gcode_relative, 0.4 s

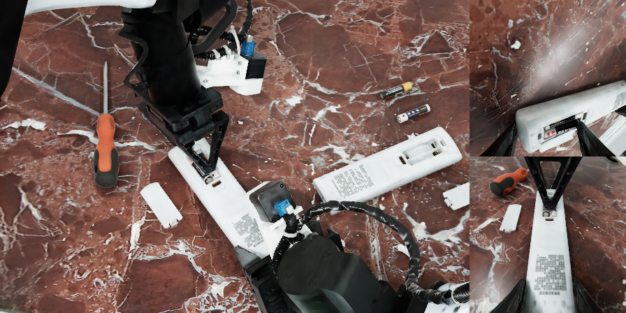R 168 20 19, 58 60 -55, 71 -70 -2, 49. L 268 121 26, -30 -25 -92, -63 -68 39, 62. Camera -107 -4 700, 49 10 -87, 19 -98 0

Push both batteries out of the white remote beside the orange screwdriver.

T1 G91 G1 X0.0 Y0.0 Z0.0 A0.1 B0.1 C-0.2 S7.3
T2 G91 G1 X0.2 Y0.0 Z-0.6 A0.1 B0.0 C0.1 S58.5
